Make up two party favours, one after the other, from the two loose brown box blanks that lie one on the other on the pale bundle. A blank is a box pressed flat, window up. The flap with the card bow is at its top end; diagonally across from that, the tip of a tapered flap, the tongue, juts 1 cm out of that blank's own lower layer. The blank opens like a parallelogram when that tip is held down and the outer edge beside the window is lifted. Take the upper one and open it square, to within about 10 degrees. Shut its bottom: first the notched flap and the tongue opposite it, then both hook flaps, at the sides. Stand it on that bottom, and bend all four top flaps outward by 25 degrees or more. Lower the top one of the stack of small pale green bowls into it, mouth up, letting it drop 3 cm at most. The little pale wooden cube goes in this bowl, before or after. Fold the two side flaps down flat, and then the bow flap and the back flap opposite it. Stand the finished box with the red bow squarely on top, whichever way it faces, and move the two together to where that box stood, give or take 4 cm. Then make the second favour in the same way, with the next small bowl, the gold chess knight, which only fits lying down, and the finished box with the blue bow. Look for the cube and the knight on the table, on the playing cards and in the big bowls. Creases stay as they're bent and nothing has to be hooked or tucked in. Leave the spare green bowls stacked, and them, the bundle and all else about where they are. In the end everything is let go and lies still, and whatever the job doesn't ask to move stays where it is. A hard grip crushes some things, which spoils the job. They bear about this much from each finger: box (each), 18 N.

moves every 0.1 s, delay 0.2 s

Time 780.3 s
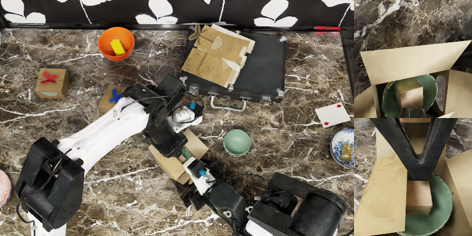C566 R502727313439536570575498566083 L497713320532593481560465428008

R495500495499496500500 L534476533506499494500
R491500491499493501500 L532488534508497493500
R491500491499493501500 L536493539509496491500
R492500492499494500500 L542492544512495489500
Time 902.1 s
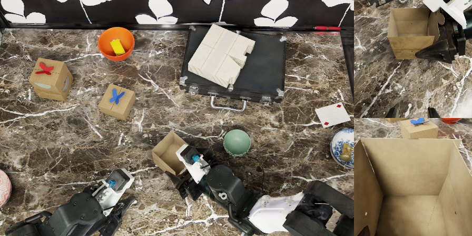C566 R497718316434540563569500572083 L469693289554564554570501429030

R509520497499502497500
R508516497499502497500
R508512498
R508509498
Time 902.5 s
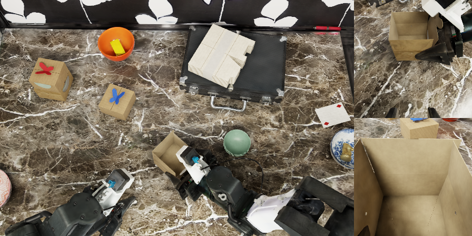C566 R497721316434540564569499572083 L470693289554564554570501429030

R508509498
R508510498499502497500
R508511497499502497500
R508510498499501497500
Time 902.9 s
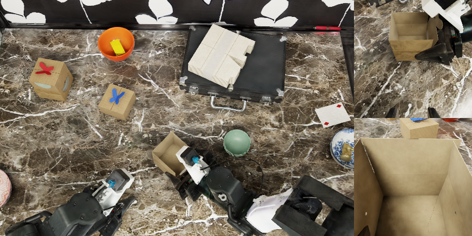C566 R497721316434539564569499572083 L470693289554564554570501429030

R505507498
R502502500
hold
hold
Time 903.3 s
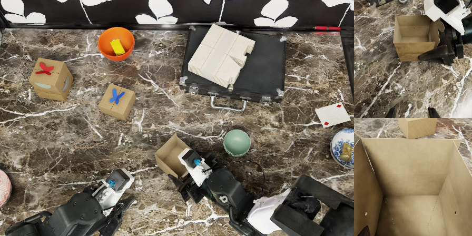C566 R499723316435541564570499572083 L470693289554564554570501429030

R501502500
R501504500
R501507500
R501508500
R500505501
R501508500
